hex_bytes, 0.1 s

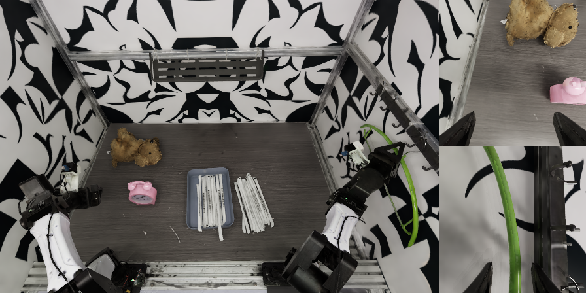R 522 520 403, 77 -31 56, -39 -92 4, 40. L -474 707 371, -6 72 69, 100 -1 9, 83. Camera 894, -1 78 63, 100 1 0

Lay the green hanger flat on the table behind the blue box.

7FC7FD7FF80080080087C800800800800800800010
